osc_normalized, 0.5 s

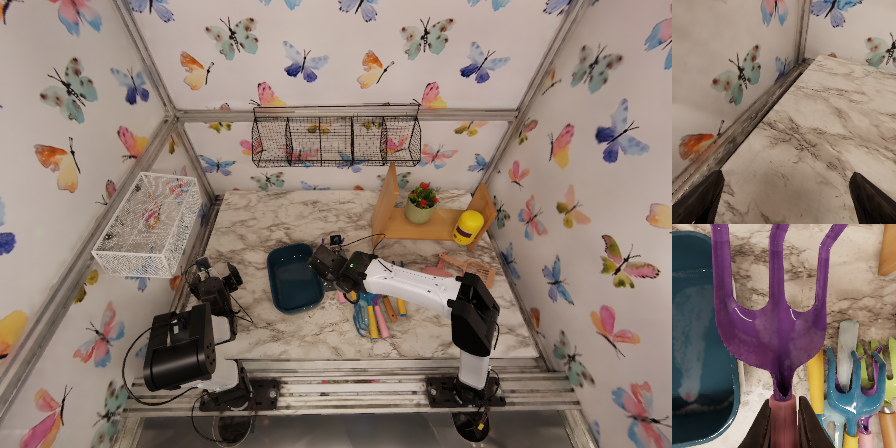R 290 34 141, 52 6 -85, 15 -99 1, 19. L 325 425 101, 85 43 -30, 45 -89 2, 93. Camera -110 51 902, 62 -1 -79, -1 -100 0

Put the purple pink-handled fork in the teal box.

[0.027, 0.366, -0.006, 0.007, -0.059, 0.092, 1.00, 0.000, 0.000, 0.000, 0.000, 0.000, 0.000, -1.00]
